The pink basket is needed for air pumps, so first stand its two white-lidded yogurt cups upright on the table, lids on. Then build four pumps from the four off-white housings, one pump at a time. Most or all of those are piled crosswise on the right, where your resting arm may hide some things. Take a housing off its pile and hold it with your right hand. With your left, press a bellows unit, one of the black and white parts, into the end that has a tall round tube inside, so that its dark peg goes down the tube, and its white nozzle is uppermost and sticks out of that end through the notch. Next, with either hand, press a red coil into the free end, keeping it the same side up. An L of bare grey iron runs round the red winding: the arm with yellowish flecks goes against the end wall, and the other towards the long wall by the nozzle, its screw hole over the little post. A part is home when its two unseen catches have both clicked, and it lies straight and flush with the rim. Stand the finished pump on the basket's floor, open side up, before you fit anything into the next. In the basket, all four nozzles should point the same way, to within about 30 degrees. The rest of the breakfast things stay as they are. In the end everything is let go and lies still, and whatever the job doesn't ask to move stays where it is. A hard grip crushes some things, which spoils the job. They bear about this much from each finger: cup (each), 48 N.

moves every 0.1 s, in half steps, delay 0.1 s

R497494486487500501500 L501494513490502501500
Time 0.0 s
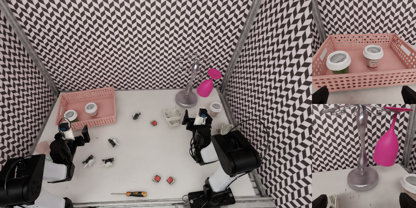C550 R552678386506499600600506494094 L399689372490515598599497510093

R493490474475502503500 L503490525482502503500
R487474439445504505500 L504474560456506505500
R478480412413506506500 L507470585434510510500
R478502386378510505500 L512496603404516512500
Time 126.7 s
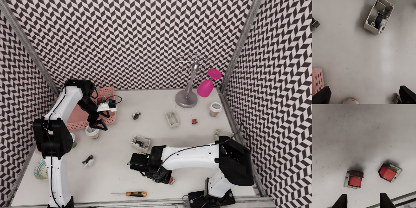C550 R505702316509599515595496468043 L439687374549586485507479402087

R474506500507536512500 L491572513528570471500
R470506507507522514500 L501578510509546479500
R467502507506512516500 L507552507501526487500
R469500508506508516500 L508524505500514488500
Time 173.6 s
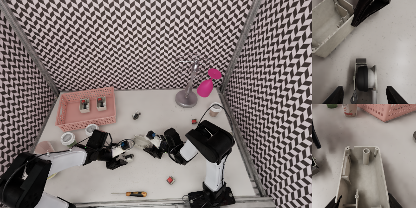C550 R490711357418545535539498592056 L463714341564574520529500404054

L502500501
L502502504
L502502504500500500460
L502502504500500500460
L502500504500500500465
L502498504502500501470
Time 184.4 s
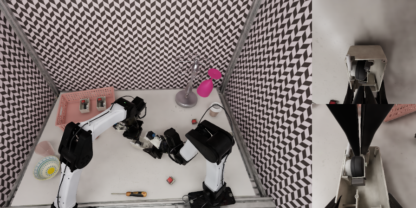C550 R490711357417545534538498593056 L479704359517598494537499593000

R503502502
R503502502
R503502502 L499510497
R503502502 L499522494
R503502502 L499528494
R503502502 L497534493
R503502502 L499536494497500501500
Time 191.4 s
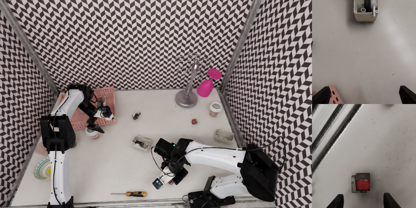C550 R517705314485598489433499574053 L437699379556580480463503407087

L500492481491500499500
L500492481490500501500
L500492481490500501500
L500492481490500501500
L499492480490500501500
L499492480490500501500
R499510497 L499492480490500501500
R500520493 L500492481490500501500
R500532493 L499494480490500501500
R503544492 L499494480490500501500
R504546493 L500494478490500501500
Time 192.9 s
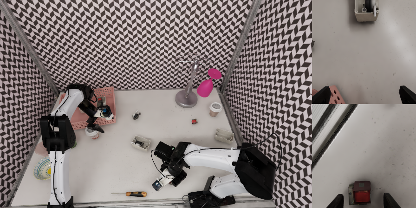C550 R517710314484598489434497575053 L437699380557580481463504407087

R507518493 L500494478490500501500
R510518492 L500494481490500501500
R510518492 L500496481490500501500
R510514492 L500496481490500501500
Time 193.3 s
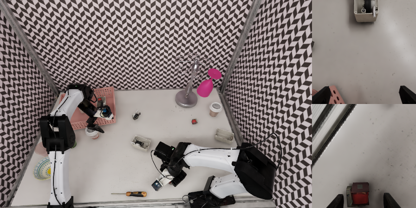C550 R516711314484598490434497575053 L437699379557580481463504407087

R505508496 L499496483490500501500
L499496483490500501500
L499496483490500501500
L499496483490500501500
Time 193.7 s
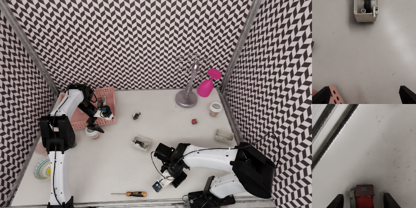C550 R517712313485598489433498574053 L437699379557580481463504407087

L499496483490500501500
L499496483490500501500
L499496483490500501500
L499496483490500501500
R500500500500500500460 L499496483490500501500
R500500500500500500460 L499496483490500501500
R500500500500500500466 L500496481490500501500
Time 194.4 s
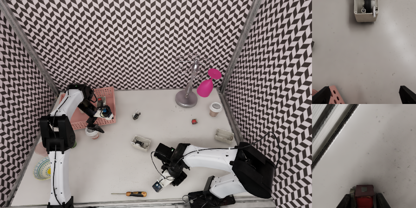C550 R517712313485598489433498574034 L437699379557580481463504407087

R500500500500500500472 L500496481490500501500
R500500500500500500472 L500498481490500501500
R500500500500500500472 L500498481490500501500
R500484500 L500498481490500501500
R500468500 L500496481491500499500
R489428517499510497490 L500496481491500499500
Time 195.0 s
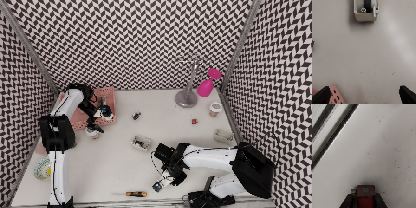C550 R517712313485598489433498574028 L437699379556580481463504407087

R474390536500522496490 L500496481491500499500
R456364564502542489490 L500496481491500499500
R456366579499556480490 L500496481491500499500
R459406597495576468490 L501494484491500499500
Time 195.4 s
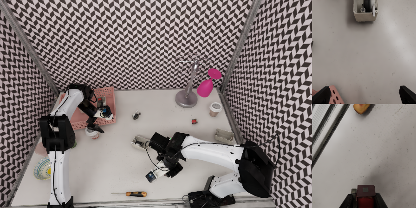C550 R511699318483598491438497579028 L437699379556580480463503407087

R457438608493590462490 L501494484491500499500
R452468619496600462490 L500492486493500500500
R445482626501606462490 L501492487493500500500
R441496629508608465490 L500492486493500500500
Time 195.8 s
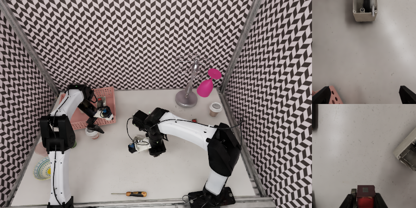C550 R499687336495600494473505596028 L437699379556580480463503407087

R443506630512608467490 L500492486493500500500
R471532589510582473490 L500492486493500500500
R497552553506558480490 L500492486493500500500
R520548517503532485490 L500494486491500499500
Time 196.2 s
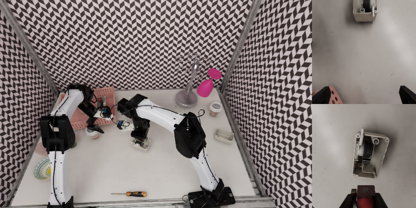C550 R484691357507600497525501597028 L437699379556580480463503407087

R514536511503518492490 L500494486491500499500
R507532514502510497490 L501494484491500499500
R505530515503508499490 L502496482491500499500
R505522515503506499490 L500498481489500498500
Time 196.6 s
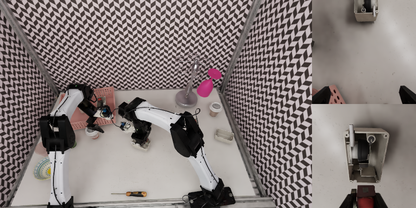C550 R486696357511599496534500594028 L437699379556580481463504407087

R505516515 L500498481489500498500
R505508515 L500498481489500498500
R505506515 L500498481488500500500
R509506513 L500498481488500500500
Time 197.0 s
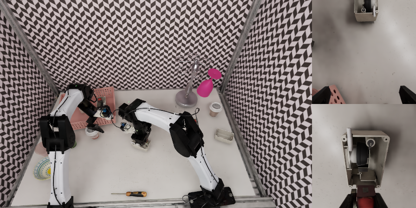C550 R485699358511599497535499594028 L437699379556580481463504407087

R509506513 L500498481488500500500
R507506512 L500498481488500500500
R505504508 L500498481488500500500
L500498481488500500500
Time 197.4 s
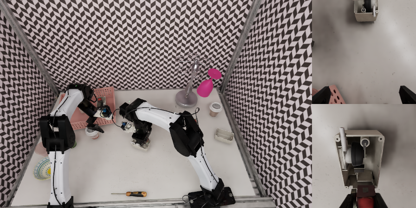C550 R486699359511599497536499593028 L437699379556580481463504407087

L500498481488500500500
L500498481488500500500
L501498479488500500500
L501500479488500500500
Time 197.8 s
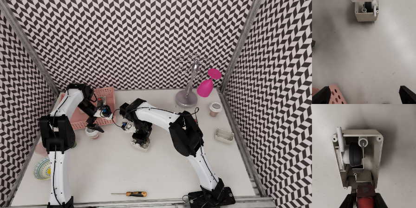C550 R486700359512599497536499593028 L437698380556581481463504407087

L501500479488500500500
L500500478488500500500
L500500478488500500500
L500500478488500500500
L500500478488500500500
R496508500500500500490 L500500478488500500500
R494520501499500497490 L500500478488500500500
R494528501498500496490 L500498481490500501500
R494536501496500495490 L500496481490500501500
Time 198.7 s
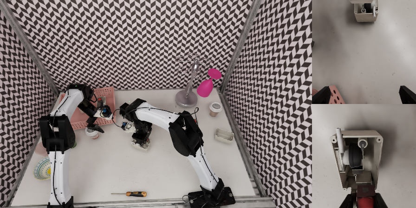C550 R486701359512599497536499593028 L437699379556580481463504407087

R494528501 L499496483490500501500
R494520501 L499496483490500501500
R494510501 L499496483490500501500
R496506500 L499496483490500501500
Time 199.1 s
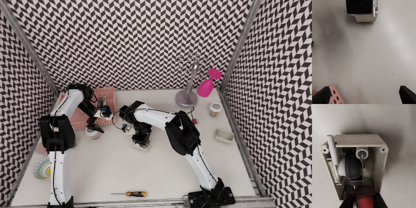C550 R486705360514599495536499593028 L437699379556580481463504407087

R499506497 L499496483490500501500
R500506496 L499496483490500501500
R500506496 L499496483490500501500
R500506496 L499496483490500501500
R502506497 L499496483490500501500
R502504497 L499494483491500499500
R502504497 L499494483491500499500
R502504497 L499496483491500499500
R502504497 L502496482490500501500
R502504497 L502496482490500501500
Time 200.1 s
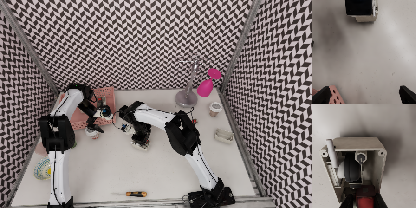C550 R486705360513599496537499593028 L437699379556580481463504407087

L502496482490500501500
L502496482491500499500
L502496482491500499500
L502496482490500501500
R496498500 L502496482490500501500
R491500499 L502496482491500499500
R488502500 L502496482491500499500
R487502501502500501490 L502496482491500499500
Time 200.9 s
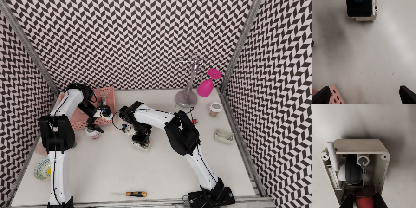C550 R486706360514599495537499593028 L437699379556580481463504407087

R487502501 L502496482491500499500
R489504502 L502496482491500499500
R489502502508498517490 L502496482491500499500
R489502502515498531490 L500496481490500501500
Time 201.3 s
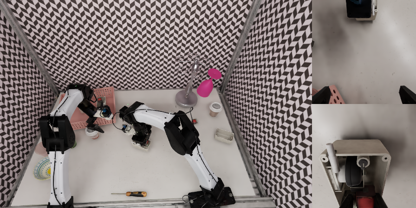C550 R486706360514599495538499593028 L437699379557580481463504407087

R489502502520498544490 L501496484491500499500
R484502506520498551490 L501494484493500500500
R479516510516496546490 L501494484493500500500
R483528508511496538490 L501494484493500500500
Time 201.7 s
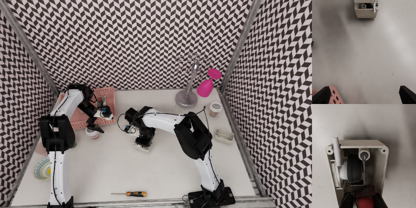C550 R488706358499600504538497592028 L437699379557580480463503407087

R503558492497496515490 L500492486493500500500
R523586475486496496490 L499492487493500500500
R545612455475496479490 L499492487493500500500
R568636439467496467490 L499492487493500500500
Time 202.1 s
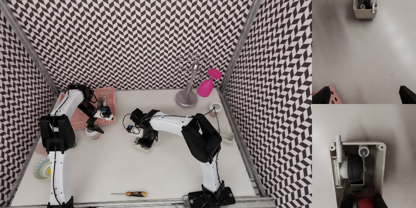C550 R489707358488599508539498592029 L437699379557580480463503407087

R500500500500500500490 L500492486493500500500
R500500500 L500492486493500500500
R496496502 L500492486493500500500
R498498503 L500492486493500500500
R498498503498500499514 L500492486493500500500
R498498503498500499505 L500494486493500500500
R498498503 L501494484493500500500
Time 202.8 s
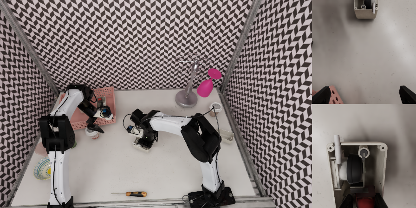C550 R489708357488599507539498592033 L437699379557580480463503407087

R493492507 L501494484493500500500
R490488508 L501494484493500500500
R490488508 L500494486493500500500
R491492506 L500494486493500500500
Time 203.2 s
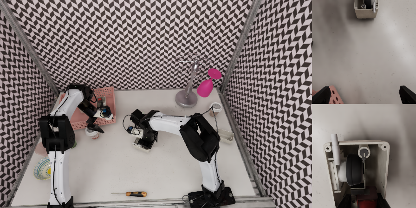C550 R489709357490599506539499592034 L437699379557580480463503407087

R495478504 L500494486493500500500
R497464501 L500494486493500500500
R506442502 L500494486493500500500
R516426501 L500494486493500500500
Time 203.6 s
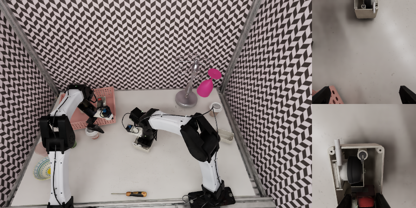C550 R488706358489599506539498592034 L437699379557580480463503407087

R568428506501500498500 L513494480493500503500
R611432512 L526496474494500506500
R652440515501498498500 L564496460498500511500
R672456511499494494500 L598496456505502515500
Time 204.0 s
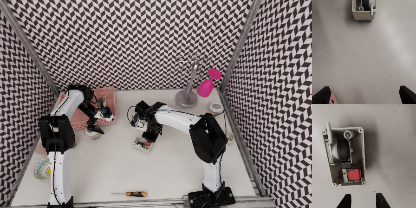C550 R494698360489599507541498591034 L438699377557580479464501407087

R671472508495490492540 L629500462518502521500
R669484504495486492540 L641508488533502523500
R667490503494484494537 L645522508540498523500
R666494500496482495516 L645534519543494523500
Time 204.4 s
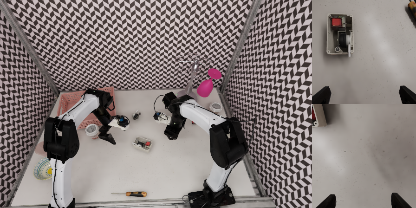C550 R522692366493600507545497589072 L456696359548581466459487410087

R664494501496480495508 L627544532543492518500
R659494500498480496500 L610546540542490513500
R658494502496478495500 L579542555540488504500
R658494502497478493500 L555540566536488499500
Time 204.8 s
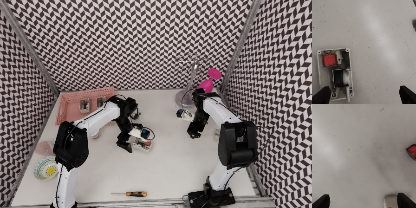C550 R554692369496600504547498589088 L478700350533589469456486411087

R658496509497478493500 L536540573534490496500
R659500515497478493500 L530540572533494493500
R637516512494480494500 L528538568530496491500
R613528506494480494500 L527534565530496491500
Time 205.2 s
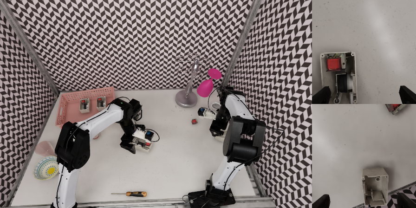C550 R581692372498600504546497589088 L479703351531591473460487409087

R562536500496480495500 L530526564530498491500
R529536500499484497500 L528524563528498490500
R509530501501486498500 L528522563528498490500
R500534496498490499500 L528522563528498490500
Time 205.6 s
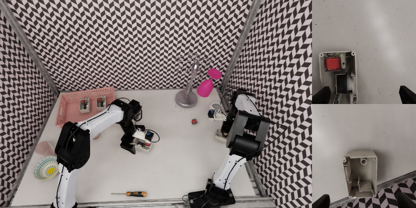C550 R593696373500600503541497591088 L479703351531591474461487409087

R498528492496494500500 L529522559528500490500
R497522491496494500500 L527518553524500489500
R497514491 L526514548521500490500
R498512489 L523508541518500490500
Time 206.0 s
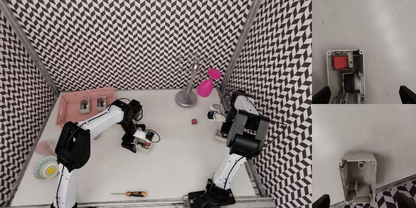C550 R593698374500600504540497592088 L480705354531592479461492408087

R497512486 L521502535515500491500
R497512486 L517496525513500491500
R496510488 L512496518509500494500
R499504494 L508496510505500496500
